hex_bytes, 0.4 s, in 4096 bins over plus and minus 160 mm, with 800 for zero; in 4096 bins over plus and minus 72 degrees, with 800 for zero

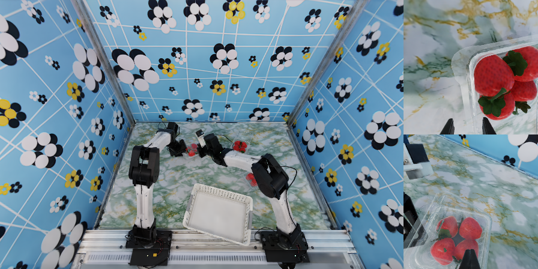R -15 803 578, -51 54 67, 80 -1 60, 0. L -108 857 555, 37 92 13, 85 -40 34, 29. Camera 900, 0 77 64, 100 0 0

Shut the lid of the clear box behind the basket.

7E66F98757F7763806FF76B764C5307BD8A0927BBA
